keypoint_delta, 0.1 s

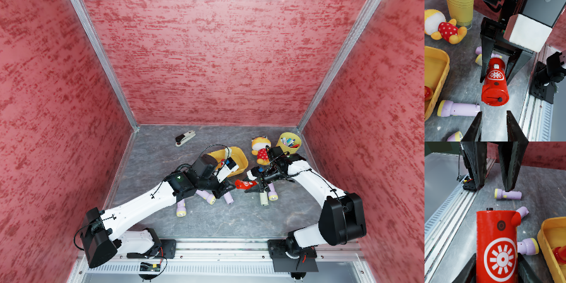R 158 712 325, -86 46 -19, -23 -2 97, 37. L 89 658 307, 78 59 20, 41 -25 -88, 23. Camera 901, 1 78 63, 100 -2 0

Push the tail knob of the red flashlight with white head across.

R500498499491501538508502466 L500499500499502503503499496
